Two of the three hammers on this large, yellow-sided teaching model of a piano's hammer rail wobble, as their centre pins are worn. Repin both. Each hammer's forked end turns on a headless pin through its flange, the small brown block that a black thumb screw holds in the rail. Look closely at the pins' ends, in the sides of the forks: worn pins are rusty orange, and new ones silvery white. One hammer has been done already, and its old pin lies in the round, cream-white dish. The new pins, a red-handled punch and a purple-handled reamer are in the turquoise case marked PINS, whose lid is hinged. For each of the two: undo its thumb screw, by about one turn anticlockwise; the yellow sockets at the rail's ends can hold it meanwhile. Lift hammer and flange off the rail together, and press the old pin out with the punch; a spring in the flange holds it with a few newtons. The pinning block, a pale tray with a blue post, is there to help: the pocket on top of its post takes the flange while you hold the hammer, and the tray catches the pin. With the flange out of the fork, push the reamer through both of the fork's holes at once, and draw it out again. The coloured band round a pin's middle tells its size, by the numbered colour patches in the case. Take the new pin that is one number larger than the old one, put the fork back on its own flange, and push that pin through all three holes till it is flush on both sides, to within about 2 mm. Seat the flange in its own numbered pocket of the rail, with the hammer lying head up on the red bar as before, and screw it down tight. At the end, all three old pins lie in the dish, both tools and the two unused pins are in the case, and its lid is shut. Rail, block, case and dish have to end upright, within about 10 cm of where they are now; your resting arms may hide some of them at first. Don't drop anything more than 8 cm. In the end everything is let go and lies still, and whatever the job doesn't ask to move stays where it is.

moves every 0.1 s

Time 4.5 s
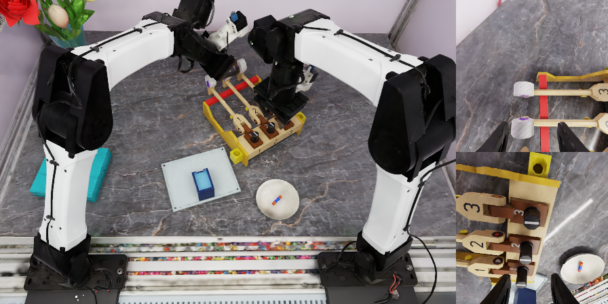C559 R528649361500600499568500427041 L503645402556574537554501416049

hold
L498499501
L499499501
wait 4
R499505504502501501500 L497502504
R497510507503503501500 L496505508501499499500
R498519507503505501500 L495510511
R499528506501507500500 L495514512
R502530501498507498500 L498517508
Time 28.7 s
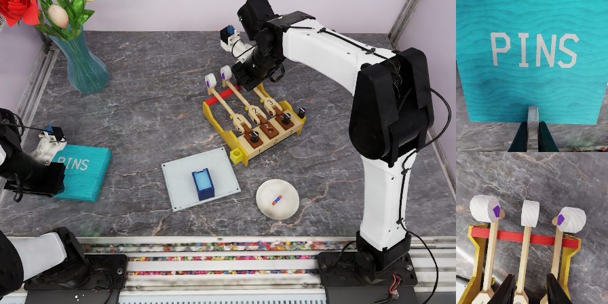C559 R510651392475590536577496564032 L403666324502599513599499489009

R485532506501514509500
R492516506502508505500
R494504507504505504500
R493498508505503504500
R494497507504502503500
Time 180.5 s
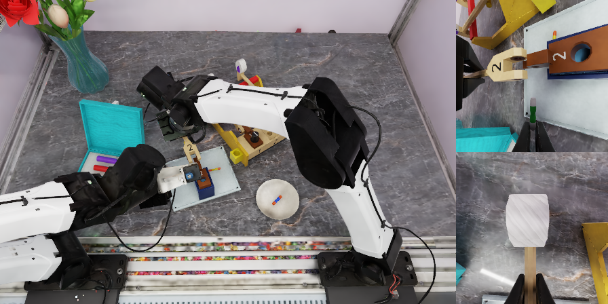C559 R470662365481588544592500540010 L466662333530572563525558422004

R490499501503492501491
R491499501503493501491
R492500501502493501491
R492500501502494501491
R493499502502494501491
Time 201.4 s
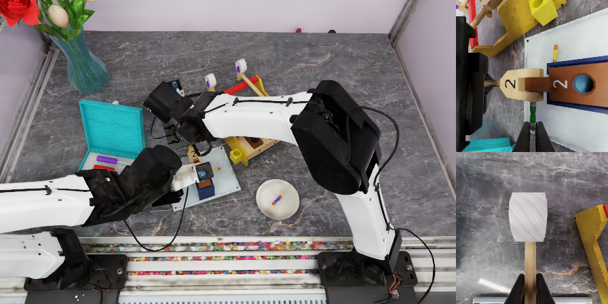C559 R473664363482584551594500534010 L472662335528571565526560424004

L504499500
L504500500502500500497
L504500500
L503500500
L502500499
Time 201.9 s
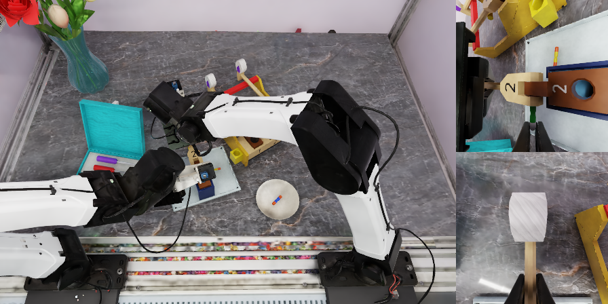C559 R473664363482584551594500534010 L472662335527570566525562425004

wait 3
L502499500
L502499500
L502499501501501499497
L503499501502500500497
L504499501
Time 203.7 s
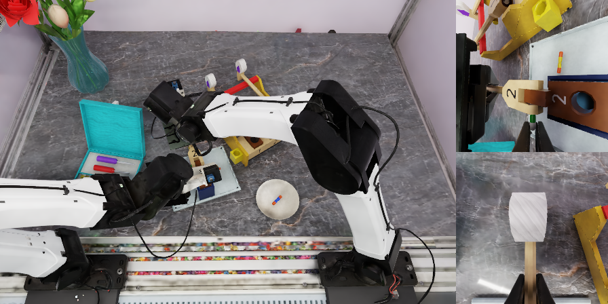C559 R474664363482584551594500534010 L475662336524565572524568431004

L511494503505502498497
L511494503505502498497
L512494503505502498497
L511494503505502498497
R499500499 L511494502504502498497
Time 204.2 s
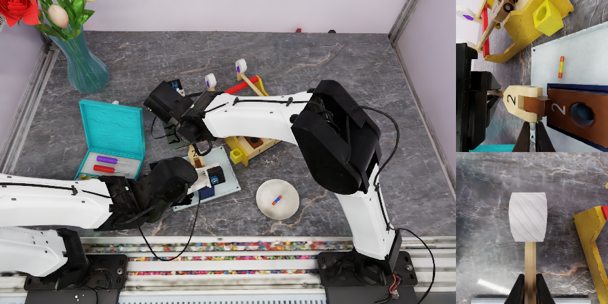C559 R474664363482584551594500534010 L476662337523562575524571434004

R499500499 L510495501503503498497
L510496500502503498497
L509496500502503498497
L509496500502503498497
L508496500501503498497
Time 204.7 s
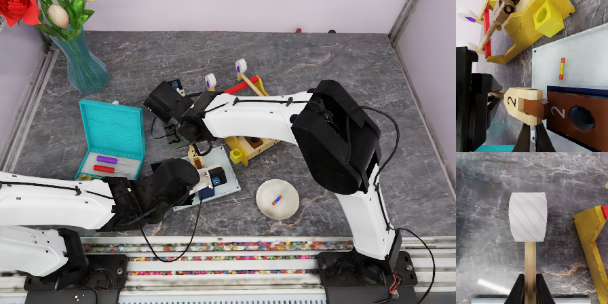C559 R474664363482584551594500534010 L477662337523561576523572435004

L508496500501503498497
L508496500501503497497
L508496500501503497497
L507496500500503497497
L507496500500502497497
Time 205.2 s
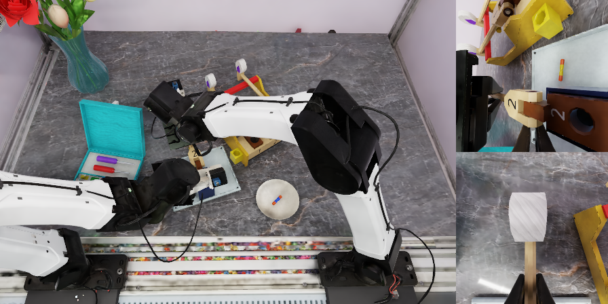C559 R474664363482584551594500534010 L477662337524561576522573435004

L506496500500502497497
L506497500500501497497
L506497500500501497497
L505497500500501497497
L505497500
L505497500
L505497500
L505497500
L505497500
L504497500
L504497500
L504497500
L504497500
L504497500
L504497500
L504497500
L504497500
L501500500500500499514
L498502500499500501512
L495502498499500500509
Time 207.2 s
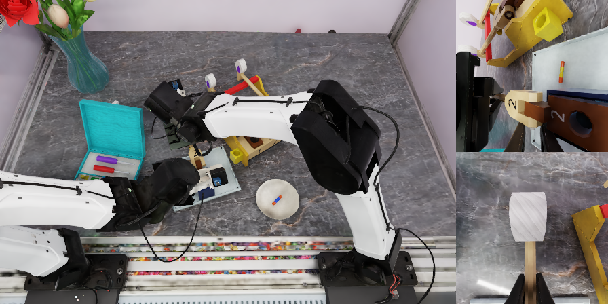C559 R474664363483584552594499533009 L478662337525560576522573435015

R498499499 L492502497
R498499499 L487502495499502499507
R498499499 L483502493499503499507
R498499499 L475504493500503500505
L466509494500501503500
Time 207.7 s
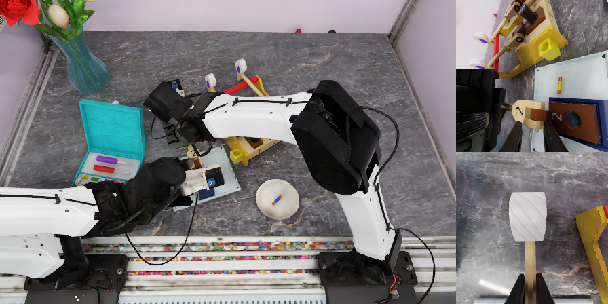C559 R473664363481584552594501533009 L481655335542553574528570434021

L459521497499496511500
L459531499497493517500
L463535500496492520500
L462537500495491521500
L461537500495491521500
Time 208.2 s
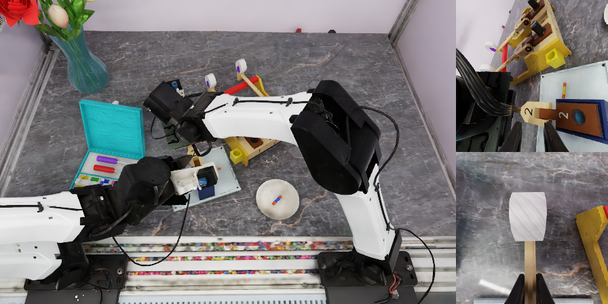C559 R473664363481584552594501533009 L480653335546548574530570435022

L460538500495491521500
L463535499495491520500
L469529498495493517500
L476521498496494514500
L482516497497496511500
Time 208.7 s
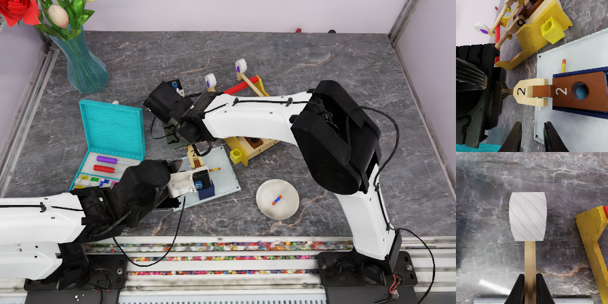C559 R473664363481584552594501533009 L473659335536555576526572436022

L487512497497497508500
L491509496497499506500
L495507497498500504500
L498503498
hold
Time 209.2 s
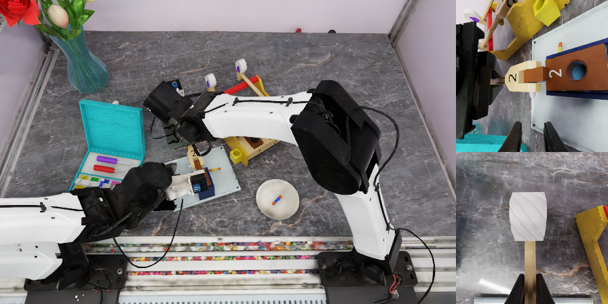C559 R473664363481584551594501533009 L470662334531559575522572434022

L502499499
L502498500
L503498500
L503498500
L502498500
L502498500
L502498500
L502498500
L502498500
L491512486486504503500
L480526472473508508500
L462517461457507505500
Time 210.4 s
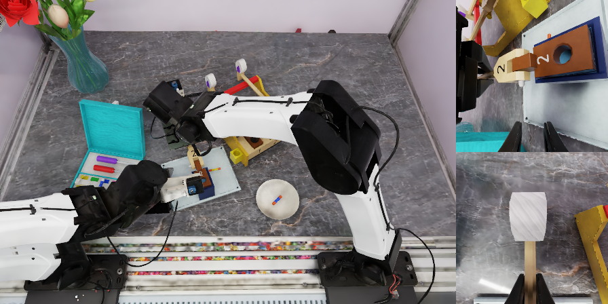C559 R473664363481584551594500533009 L466664332531568567519564426022

L451505455446504502500
R502498500 L445483464448498498500
R503496499500500498492 L446473469451497496500
R503491499 L458477481465497498500
R503486499 L470484491477499499500
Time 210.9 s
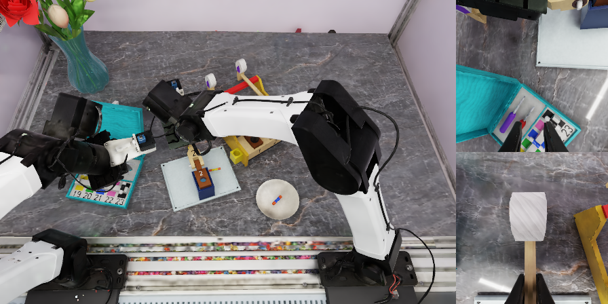C559 R473664363482584551594500534009 L444653333525588540536530412022

R501484500 L489495488485503499500
R501483501501500501492 L497498488491504498500
R502487502 L503499489494504498500
R503490501 L503499491495503498500
R504491501 L503498493496502498500
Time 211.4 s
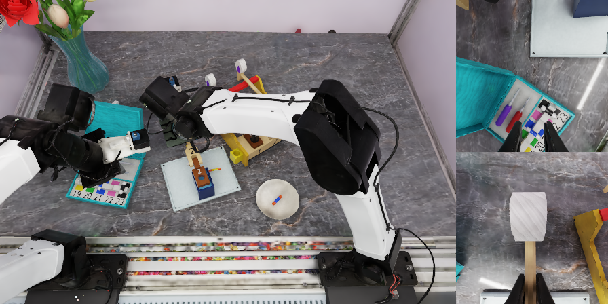C559 R472661363482584551594500534009 L441653332524592530534521408022

R504491501 L503498494496502498500
R503491501 L503498495497501498500
R503491501 L502499497498500498500
R503491501 L501500498
R503491501
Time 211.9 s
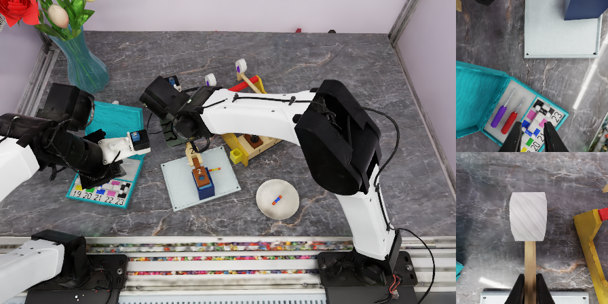C559 R473660363482584551594500534009 L442652330527593526533517407022

R503492501
R503496501
R503501501
R503505500
R503506500
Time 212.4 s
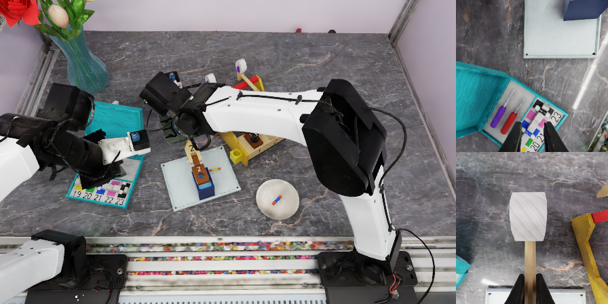C559 R473658363480583552594501534009 L442652330527593526533517407022

R502505500
R501504500
R500503500
R500503500
R501502501
R500502500
R500502500
R500502500
R500502501
R500502501
R500502500
R500502500
R505496499498499497492
R509489498497499495491
R516469505497496496492
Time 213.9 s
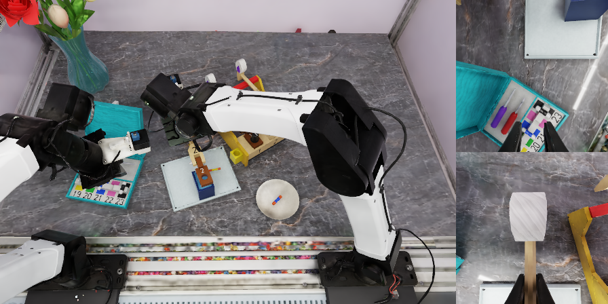C559 R475658362484585549594498535009 L442652330527593527533517407022

R519449514498494499491
R524435525499491503491
R527425531501489507492
R531432538503485509492
R534445541504483509492
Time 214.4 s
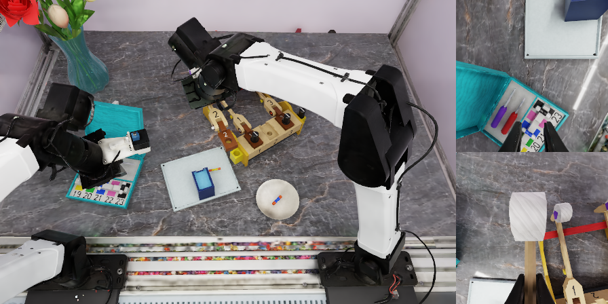C559 R488640376479585548591499541009 L442652330527593527533517407022

R537465546506482507492
R537477551507482507491
R529498547509484507491
R522515541510486506491
R508534522508489504491
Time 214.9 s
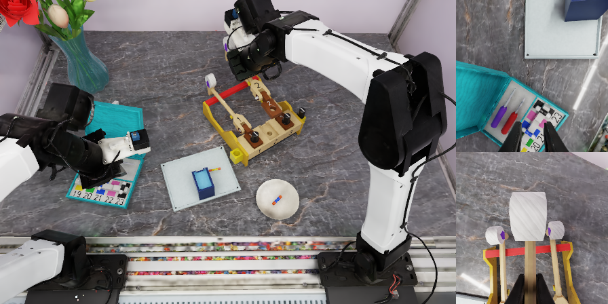C559 R509642395474583549587498549009 L442652330527593527533517407022

R495539509506492504491
R486534504504494504491
R486528504503496505491
R487524503502496504491
R489525498500496503491
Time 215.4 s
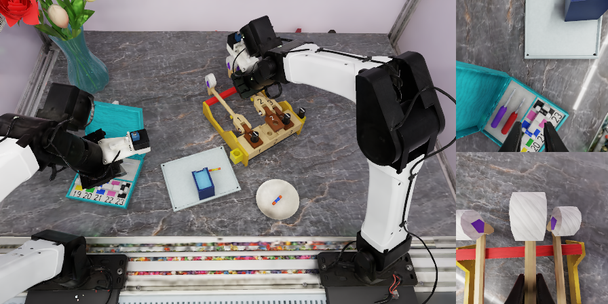C559 R510656394473583549585497552009 L442652330527593527533517407022

R490517499499497503491
R489510500500497503491
R488504501500497504491
R488501501501497504491
R489502500500497504491
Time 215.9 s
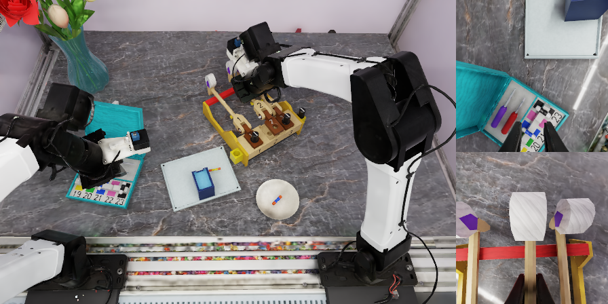C559 R510659394473583548585497553009 L442652330527593527533517407022

R489503500500497504491
R491503499500497503491
R493503499
R496501498
R498501499
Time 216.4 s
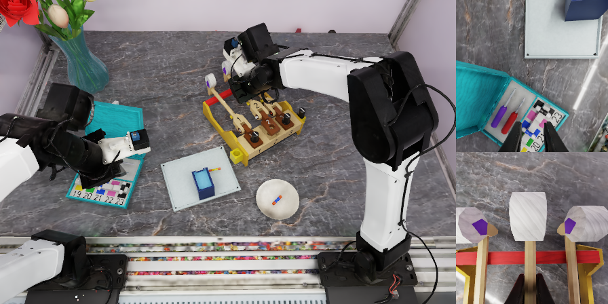C559 R507660394469582548584500555009 L442652330527593527533517407022

hold
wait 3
R498503499
R495504499501499500491
R495507499
R496509499
